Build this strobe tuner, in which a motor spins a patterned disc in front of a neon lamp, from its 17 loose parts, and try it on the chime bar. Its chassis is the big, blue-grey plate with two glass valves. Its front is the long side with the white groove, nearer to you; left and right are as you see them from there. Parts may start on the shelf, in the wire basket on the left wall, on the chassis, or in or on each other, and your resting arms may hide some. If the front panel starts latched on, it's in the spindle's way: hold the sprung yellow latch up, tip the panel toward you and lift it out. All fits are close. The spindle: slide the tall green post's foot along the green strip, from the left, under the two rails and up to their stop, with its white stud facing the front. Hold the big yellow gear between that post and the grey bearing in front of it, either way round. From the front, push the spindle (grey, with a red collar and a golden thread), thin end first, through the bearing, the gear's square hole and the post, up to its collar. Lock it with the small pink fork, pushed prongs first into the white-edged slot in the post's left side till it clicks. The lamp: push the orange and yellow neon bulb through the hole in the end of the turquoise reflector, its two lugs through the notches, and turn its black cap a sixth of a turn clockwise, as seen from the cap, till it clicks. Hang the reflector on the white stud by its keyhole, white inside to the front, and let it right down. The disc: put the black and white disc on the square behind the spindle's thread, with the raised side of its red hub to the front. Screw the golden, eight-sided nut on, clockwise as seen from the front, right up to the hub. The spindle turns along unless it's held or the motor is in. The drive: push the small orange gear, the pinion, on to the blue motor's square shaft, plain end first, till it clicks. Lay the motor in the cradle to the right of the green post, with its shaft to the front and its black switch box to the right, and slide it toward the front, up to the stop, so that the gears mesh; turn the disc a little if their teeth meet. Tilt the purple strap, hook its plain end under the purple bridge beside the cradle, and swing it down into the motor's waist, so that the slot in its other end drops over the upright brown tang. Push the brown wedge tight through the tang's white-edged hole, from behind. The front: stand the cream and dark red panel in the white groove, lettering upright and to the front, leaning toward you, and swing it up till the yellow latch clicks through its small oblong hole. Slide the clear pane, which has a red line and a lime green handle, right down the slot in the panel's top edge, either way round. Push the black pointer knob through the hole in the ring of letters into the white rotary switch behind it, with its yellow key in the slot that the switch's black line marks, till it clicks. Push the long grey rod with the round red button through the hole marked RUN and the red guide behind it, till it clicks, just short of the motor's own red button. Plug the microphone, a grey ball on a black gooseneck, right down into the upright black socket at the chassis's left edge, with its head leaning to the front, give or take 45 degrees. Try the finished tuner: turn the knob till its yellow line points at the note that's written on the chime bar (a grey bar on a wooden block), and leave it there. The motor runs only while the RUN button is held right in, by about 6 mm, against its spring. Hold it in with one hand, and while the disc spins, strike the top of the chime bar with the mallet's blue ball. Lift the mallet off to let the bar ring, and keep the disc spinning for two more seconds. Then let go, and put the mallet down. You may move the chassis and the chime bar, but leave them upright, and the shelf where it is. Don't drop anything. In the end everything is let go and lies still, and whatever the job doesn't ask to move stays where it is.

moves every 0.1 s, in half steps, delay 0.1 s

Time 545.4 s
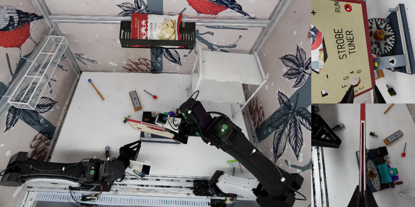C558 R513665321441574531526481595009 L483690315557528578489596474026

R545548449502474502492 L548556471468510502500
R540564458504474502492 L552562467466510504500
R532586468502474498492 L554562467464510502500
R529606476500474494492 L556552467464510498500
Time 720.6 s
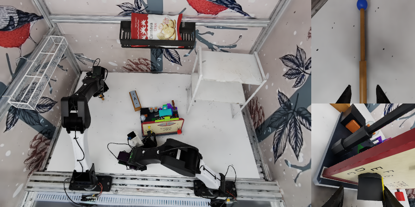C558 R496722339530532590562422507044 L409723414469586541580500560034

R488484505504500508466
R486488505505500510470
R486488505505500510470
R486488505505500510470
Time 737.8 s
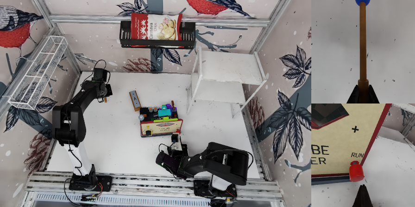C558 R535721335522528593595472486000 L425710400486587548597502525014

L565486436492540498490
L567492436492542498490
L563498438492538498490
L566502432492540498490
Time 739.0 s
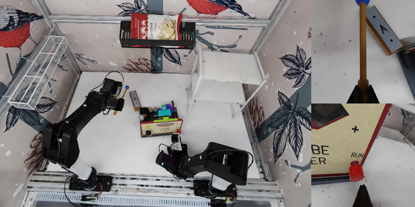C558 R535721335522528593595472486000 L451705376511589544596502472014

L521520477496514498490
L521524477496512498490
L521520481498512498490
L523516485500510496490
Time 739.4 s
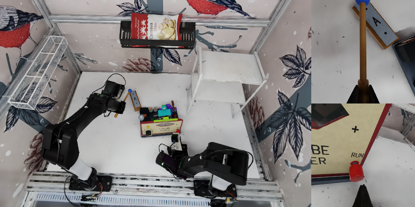C558 R535721335522528593595472486000 L452708373512591541595502468014

L521514487502510496490
L521514487502510496490
L518512491502508496490
L516508493502506496490
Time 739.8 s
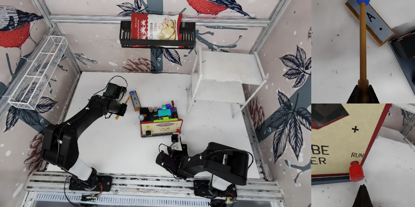C558 R535721335522528593595472486000 L453709371514591540594501465014

L512504497502504496490
L512504495
L512504495
L512504495
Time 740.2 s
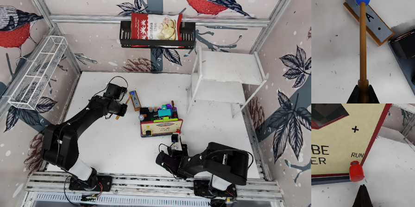C558 R535721335522528593595472486000 L454709371514590540593501464014

L510504495
L506502498
hold
hold
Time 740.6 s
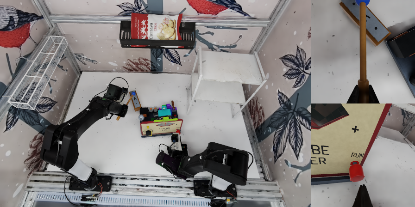C558 R535721335522528593595472486000 L455710371516590540593500463014

hold
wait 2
R502470494494498500500
R503438488490498503500
R506400494484498507500
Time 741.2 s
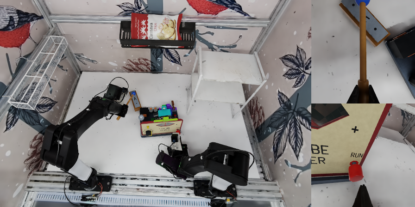C558 R535719335522528593595471486000 L455710371516590540593500463014

R510386501478498505500
R517396515464496498534
R520408529454494495534
R512424543444490493521
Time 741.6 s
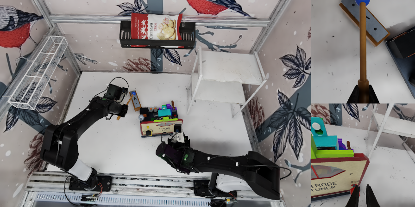C558 R533696338520534592597481486023 L455710371516590540593500463014

R503434550440486497500
R493454556438482501500
R483472561436480504500
R477498561436478506500
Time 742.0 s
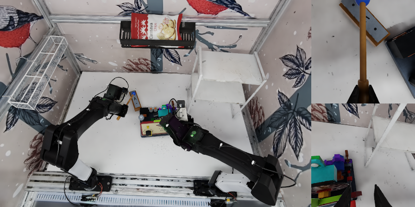C558 R534679352519556580598481490033 L455710371516590540593500463014

R473510560440478509500
R476518537453480511500
R476524539455484513500
R476528545457486514500
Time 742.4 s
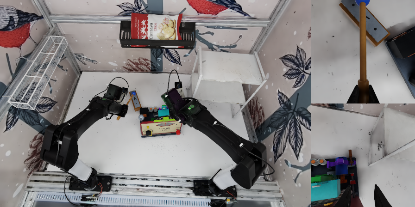C558 R532679363514574566598482499033 L455710371516590540593500463014

R477524549461488516500
R481538547463490516500
R480546545463488518500
R481546549465490518500
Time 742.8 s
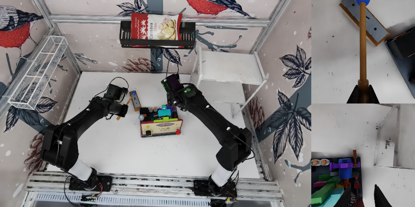C558 R530684374510585552599487503033 L455710371516590540593500463014

R483556547467492518500
R482564541467492518500
R484564537469492518500
R488570531475492517500
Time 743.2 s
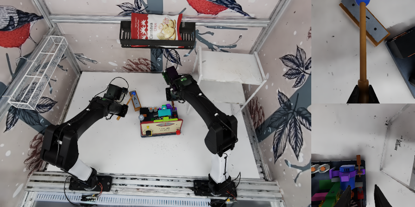C558 R528694384506592539599491506033 L455710371516590540593500463014

R491570523479494517500
R491564517483494515500
R487552517489494515500
R487544517493496514500
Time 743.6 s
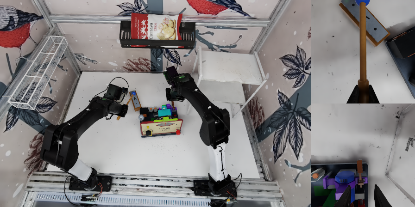C558 R529705387503595530600494507033 L455710371516590540593500463014

R489534517495496514500
R491530515495498512500
R495534510493498512500
R492532508495498510500
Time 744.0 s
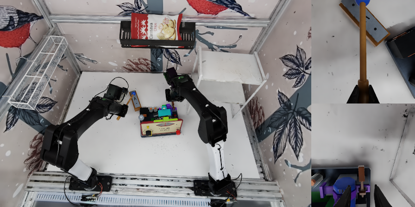C558 R528710389502596529600496508033 L455710371516590540593500463014

R492524508495498512500
R494522508495498510500
R494528506495498510500
R496526506495498510500
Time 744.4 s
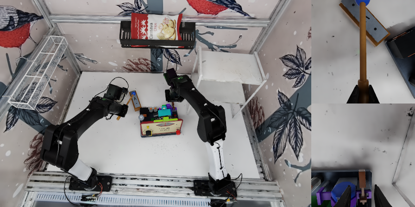C558 R528713390501596528600497508033 L455710371516590540593500463014

R494516506497498510500
R496512502495498510500
R496512500494498508500
R496512500494498508500
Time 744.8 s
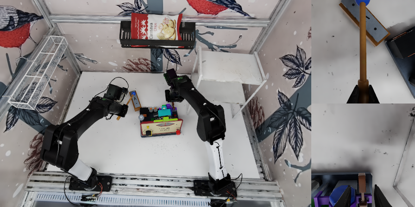C558 R528714391500596528600497508033 L455710371516590540593500463014

R496508500497498510500
R496504500497498510500
R496504500496498508500
R496504498498498504500
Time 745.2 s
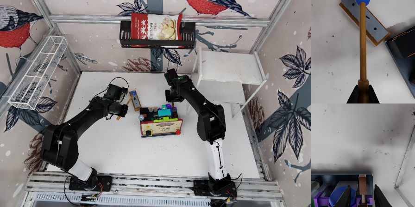C558 R528714391498596527600500508033 L455710371516590540593500463014

R496504498
R496504498
R498504498
R500504496
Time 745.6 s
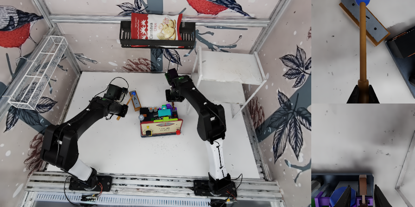C558 R528714391497596527600501509033 L455710371516590540593500463014

R500504496
hold
hold
hold
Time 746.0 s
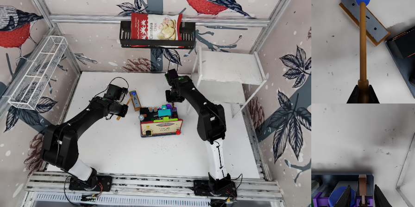C558 R528715391497596526600501509033 L455710371516590540593500463014

hold
R500504502500500500495
R500510502500500500495
R500516502
R500520502
R498520504
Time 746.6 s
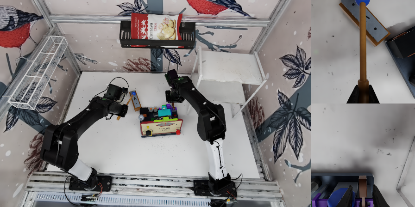C558 R528717391497596526600501509029 L455710371516590540593500463014

R498520506
R498518504
R498520504
R498520504498500498500
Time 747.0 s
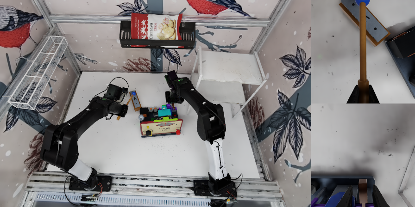C558 R528718392497596527600501509029 L455710371516590540593500463014

R498518502
R500516500
R502512498
R502510496
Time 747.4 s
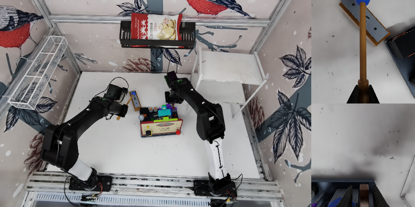C558 R527720392497596527600501509029 L455710371516590540593500463014

R502510496
R502508496
R504508496496500498471
R504506494496500498471
R502504492496500500489
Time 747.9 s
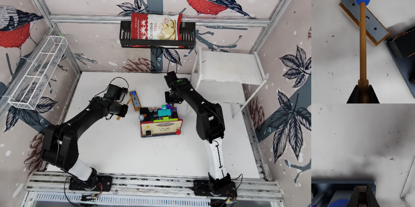C558 R528720393498596527600500508011 L455710371516590540593500463014

R500504494496500500490
R500504494496500500490
R500504496
R500502496
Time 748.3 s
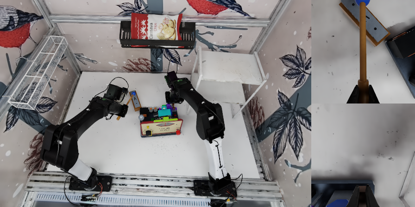C558 R528721393498596527600500508011 L455710371516590540593500463014

R500502496
R498502496
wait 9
R500502494
R499500488
R499502484
R499502480496498500490
R499502476494498498490
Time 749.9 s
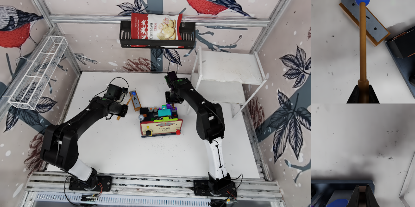C558 R528721393498596527600500508011 L455710371516590540593500463014

R500502472492498498490
R500502470494498498490
R500502466496498498490
R502504466490498499490
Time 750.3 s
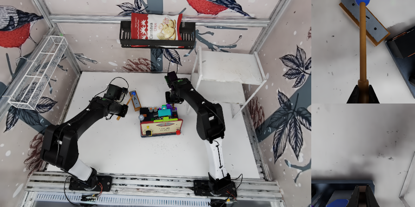C558 R528720392497596528600501508011 L455710371516590540593500463014

R504506468484498497490
R504506470482498497490
R504506470482498497490
R502504470486498497490
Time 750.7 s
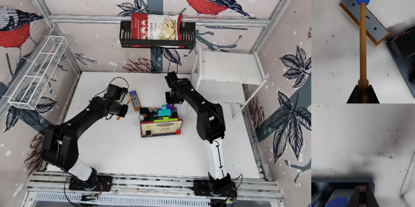C558 R528721392497596526600500508011 L455710371516590540593500463014

R500504468490498499490
R500502470490498499490
R500504468490498499490
R500504468490498499490
R500504468490498499490
R501502476494498498490
R499502482498498498490
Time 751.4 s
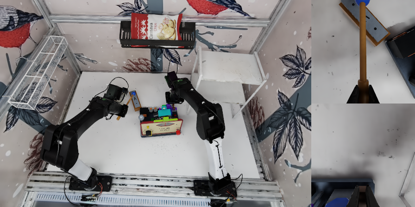C558 R528721392497596526600500508011 L455710371516590540593500463014

R499502488500500498490
R499502488
R499502488
R499502488
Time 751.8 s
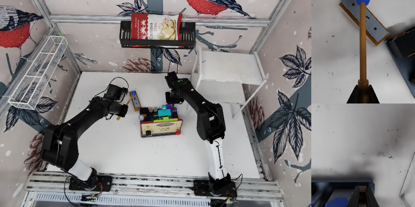C558 R528720392497596527600501508011 L455710371516590540593500463014

R499502488
R499502488
R499502488
R499502488
R499502488
R499502488
R499502488
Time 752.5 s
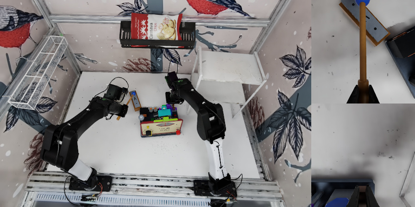C558 R528720392497596527600501508011 L455710371516590540593500463014

R499502488
R499502488
R499502488
R499502488
R503504480492500496490
R506506472486500497490
R504508468484494497490
R504508466480490495490
R502508464478484495490
R500508464476478495490
R504508468478492497490
R508506469480504497490
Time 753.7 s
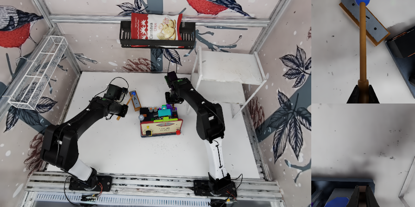C558 R528721392497597525599500512011 L455710371516590540593500463013

R510506469482516497490
R510506469482524497490
R508504471484520499490
R505504474486512499490
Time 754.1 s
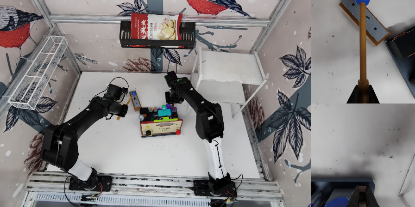C558 R528721392498597524600500507011 L455710371516590540593500463013

R501504474490498501490
R497502476492488500490
R493502474494480500490
R491502474494472500490
